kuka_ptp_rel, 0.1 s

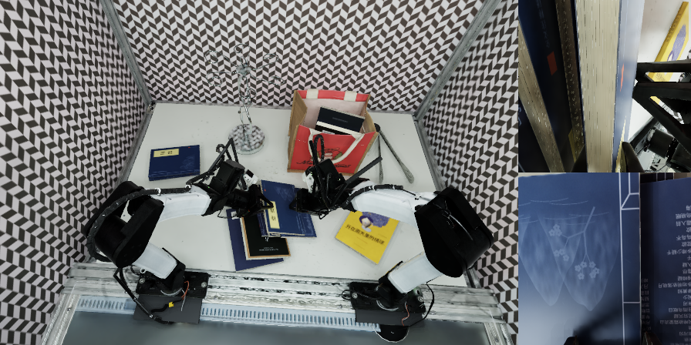R joints 38 89 46 -18 -17 38, 245 -53 53, 18 50 -84, 11 -86 -49, 35. L joints -33 83 33 3 35 -58, 230 41 77, 14 -79 -60, 14 -59 80, 14. Camera -170 45 867, 55 3 -83, 6 -100 0

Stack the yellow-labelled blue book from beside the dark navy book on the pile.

R: PTP_REL {A1 -0.28, A2 -0.50, A3 -0.17, A4 -0.73, A5 -0.32, A6 -0.71}
R: GRIP(34.5)
L: PTP_REL {A1 0.57, A2 0.08, A3 -1.12, A4 2.61, A5 1.31, A6 -0.79}
L: GRIP(0.0)
